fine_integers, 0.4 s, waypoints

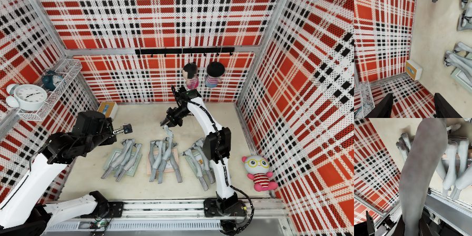R 349 -6 241, -22 76 -62, -36 -65 -67, 17. L 265 207 353, 80 -2 -60, -60 -12 -79, 53. Camera -128 -83 876, 64 1 -77, -1 -100 -2
34885,-630,24053,-22545,3034,4519,1729,26511,20723,35262,-17832,15943,-9126,5331

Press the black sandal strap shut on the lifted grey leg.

35017,4315,20216,-22625,-6723,113,0,27514,31380,30507,-20974,12894,-7431,5434
